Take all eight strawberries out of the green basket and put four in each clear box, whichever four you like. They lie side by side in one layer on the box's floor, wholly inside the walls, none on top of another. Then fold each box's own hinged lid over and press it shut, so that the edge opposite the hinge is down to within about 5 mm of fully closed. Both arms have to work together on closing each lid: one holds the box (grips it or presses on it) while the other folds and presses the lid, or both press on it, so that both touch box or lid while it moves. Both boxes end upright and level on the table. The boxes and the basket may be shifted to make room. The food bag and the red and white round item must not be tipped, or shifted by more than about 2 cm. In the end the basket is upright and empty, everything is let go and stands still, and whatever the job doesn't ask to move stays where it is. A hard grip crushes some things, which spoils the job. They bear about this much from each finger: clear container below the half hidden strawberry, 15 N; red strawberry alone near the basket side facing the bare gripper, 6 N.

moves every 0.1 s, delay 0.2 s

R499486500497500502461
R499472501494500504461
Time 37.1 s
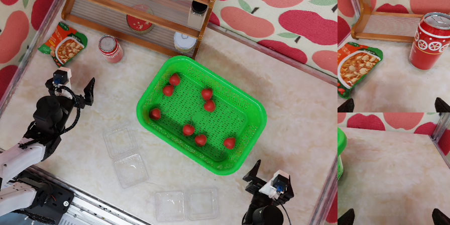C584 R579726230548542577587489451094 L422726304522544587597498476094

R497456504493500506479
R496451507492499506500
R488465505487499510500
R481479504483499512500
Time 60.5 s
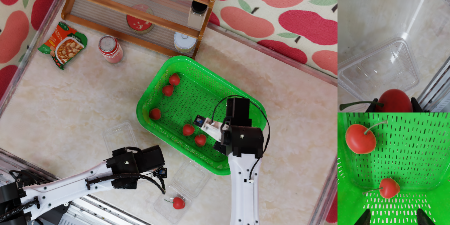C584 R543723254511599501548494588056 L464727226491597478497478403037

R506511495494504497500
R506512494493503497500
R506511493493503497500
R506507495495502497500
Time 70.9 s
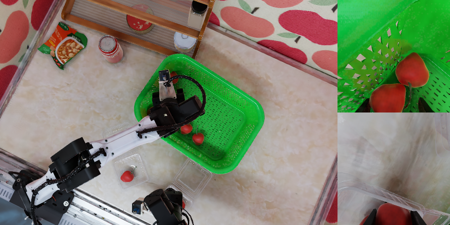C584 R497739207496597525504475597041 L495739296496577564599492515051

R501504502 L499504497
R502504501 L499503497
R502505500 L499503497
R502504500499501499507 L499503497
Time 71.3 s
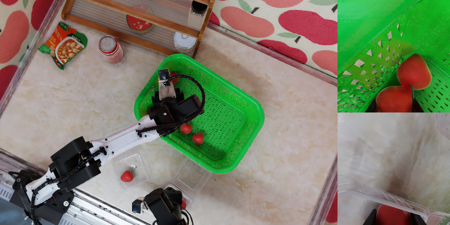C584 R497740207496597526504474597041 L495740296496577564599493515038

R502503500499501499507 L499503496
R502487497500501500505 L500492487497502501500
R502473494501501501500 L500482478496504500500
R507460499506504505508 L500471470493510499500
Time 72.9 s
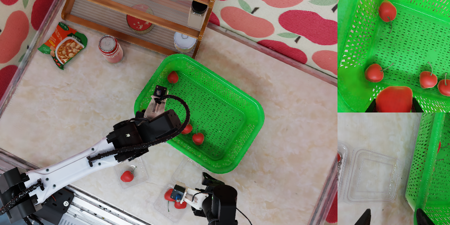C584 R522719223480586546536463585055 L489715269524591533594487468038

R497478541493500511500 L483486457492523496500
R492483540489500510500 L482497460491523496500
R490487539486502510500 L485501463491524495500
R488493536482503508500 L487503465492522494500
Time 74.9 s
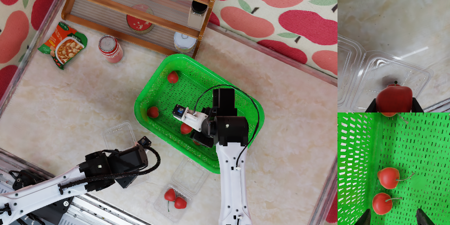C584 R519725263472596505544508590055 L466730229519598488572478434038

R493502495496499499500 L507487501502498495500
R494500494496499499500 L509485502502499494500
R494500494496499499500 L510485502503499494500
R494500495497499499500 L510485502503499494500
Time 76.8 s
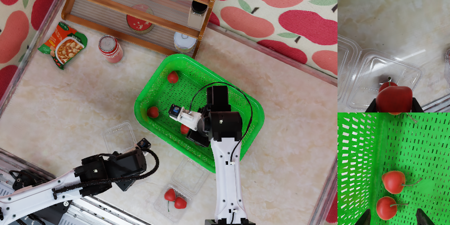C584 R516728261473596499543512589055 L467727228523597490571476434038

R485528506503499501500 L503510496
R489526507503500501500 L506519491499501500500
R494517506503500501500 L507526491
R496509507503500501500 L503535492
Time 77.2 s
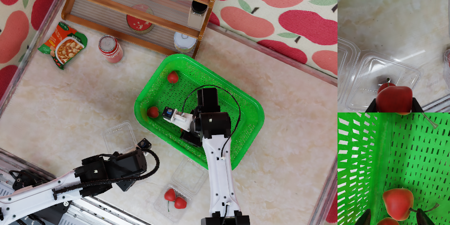C584 R512737261473596498541513590055 L468727228525596491571475434038

R496503505 L499537495498499503500
R497502503 L499534497498499503500
R497502502 L498524498
R497502501 L498518498
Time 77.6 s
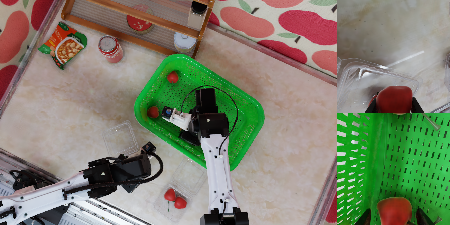C584 R511740262473596500541512590055 L471734226525596490570475433038

R497502500500500501479 L495514497499500503507
R497502499500500501480 L493513497498500504507
R498501499500500501489 L488500498499500504505
L484486500499499504500
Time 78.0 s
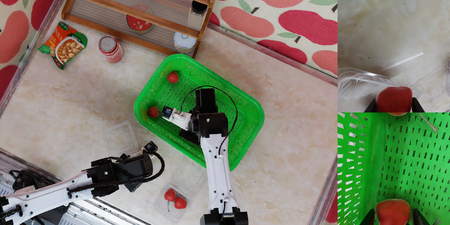C584 R511740262473596500541511590042 L472735226527596491570474433042

R502486499501501501500 L484473505505495499511
R506473500502503502500 L488460511511491494511
R510459499506508503500 L496457522515488490507
R513445498510513505500 L499464529516486490500
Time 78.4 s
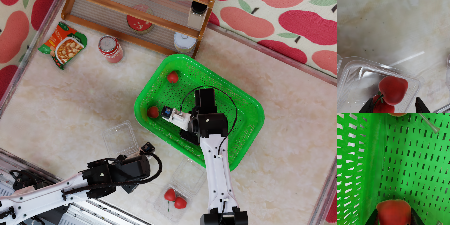C584 R511740262473596500541511590037 L470731227528596493571475434051

R515434497514517507500 L503475536516485492500
R516429502518519508500 L509478541516485491500
R514432500518520508500 L515478546516485490500
R511439496516520509500 L519476550516485488500
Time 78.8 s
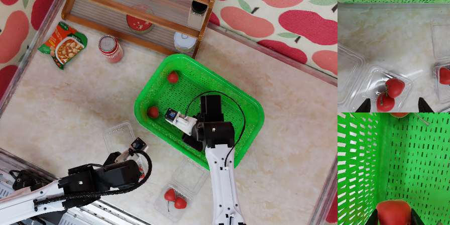C584 R513731259470595507550509586037 L470720233538592511575476438055

R508448487513519509500 L523475551516486488500
R507452481512519509500 L525478551515486489500
R504461475510519509500 L527483550513486491500
R502467471509518509500 L527485550512486493500
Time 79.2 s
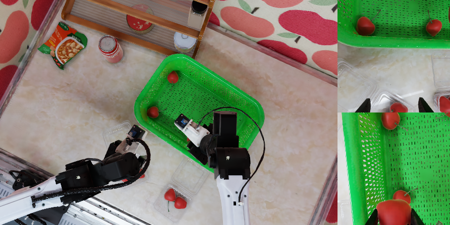C584 R516717253467592522565505576037 L475715246544585529581477445055

R498476469507518509500 L528487550511487494500
R496483469506518508500 L527489550510487496500
R494487470503518507500 L526493549509486498500
R491488471502517506500 L525497548508486500500
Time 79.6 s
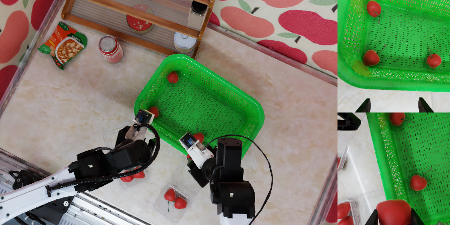C584 R515712239465589529576509564037 L483712259544580542586478453055

R487489471499517505500 L524503547507485502500
R485492470497517504500 L521507547505485504500
R485495470494517502500 L516514546504484507500
R486499469491518501500 L511519544503484510500
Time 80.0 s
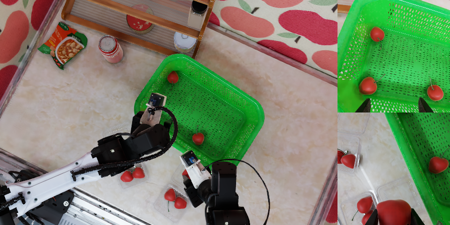C584 R511712226463588530584517551037 L493711272538576552591480462055

R485503468488518500500 L506526542502483512500
R486506467485519498500 L502531540501483514500
R486509467483519497500 L496535538501482516500
R488510469483519496500 L492536535501483516500
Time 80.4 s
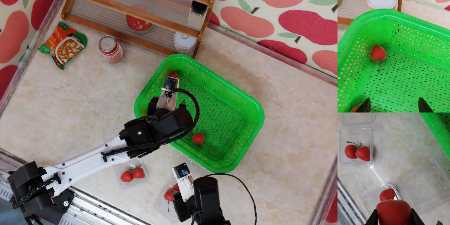C584 R504714215465591524589525538037 L501716285526577559596486475055

R495507479488515496500 L487529525501486514500
R498509484490514495500 L484523518501489513500
R500510488491513495500 L483518514501491511500
R499513488491511495500 L487515514501492509500
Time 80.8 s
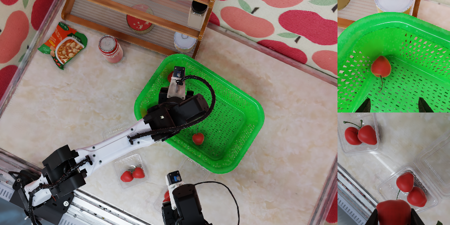C584 R498718205469594511594528521037 L503725294510578562599497488055

R500512490492509495500 L487517513501493509500
R502506495496507496500 L487516510500494508500
R503505499497506496500 L487514507500495507500
R504504501498505496500 L488510506500496506500
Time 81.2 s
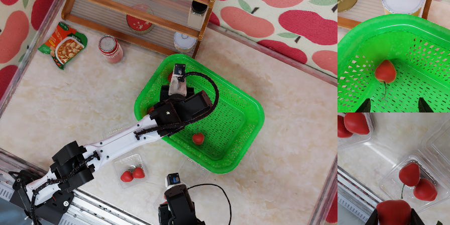C584 R496723201472596503596527510037 L503727297503578563600501493055

R504506501498504496500 L490508506501497505500
R504506501498504496500 L491508506501498505500
R503506501498504497500 L491509505501498505500
R503507501498503497500 L492509505500498504500
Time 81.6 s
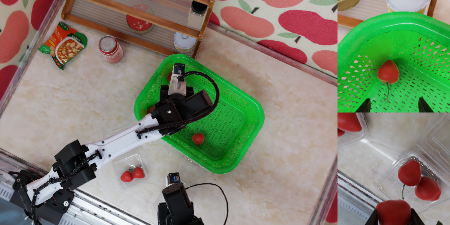C584 R495725200474596499596526504037 L502727297501578562600503495055

R503504502499502497500 L494506503500499503500
R503501503501501498500 L497502502
R502498504503501498500
R502497505503501498500 L501498499
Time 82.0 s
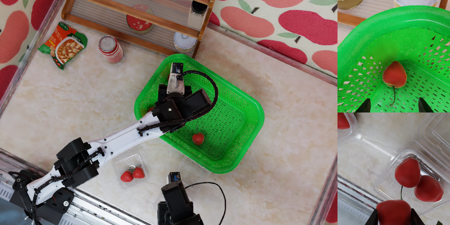C584 R496728199475597495597525500037 L499730298496578562600507497055

R503497505503500498500 L501498499
R503497505504500498500 L501498499
R503497505503500499500 L501498499
R502496504503500499500
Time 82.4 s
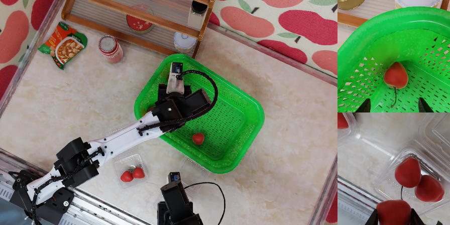C584 R496728199476597495597524500037 L499730298496578563600507497055

R501496504 L501499499
R501496503
R500496503
R499496503
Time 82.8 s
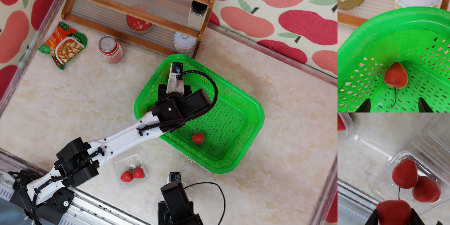C584 R496728199478597496597522500037 L499730298496578563600507497055

R499498502
R499498502
R499498502
R499498502
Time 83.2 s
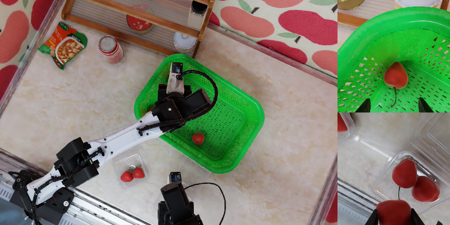C584 R496727199477597497597523500037 L499730298496578563600507497055

hold
hold
hold
L500498500
L500498500
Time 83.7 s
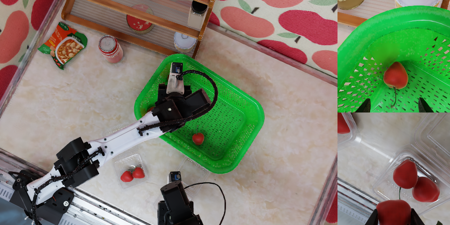C584 R496727200477597497597523500037 L499730298496578563600507497055

L501507508
L501516515
L501522520
L500529523
L500535521
L502535518
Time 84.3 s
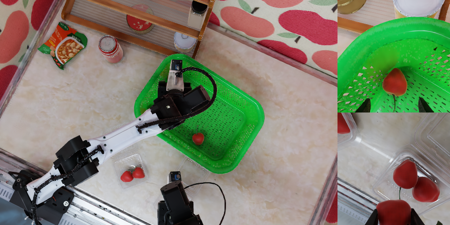C584 R496727200477597497597523500037 L499731302497577564600505498055

L503526512
L503517509
R497509499 L502512507
R494518498 L501511506
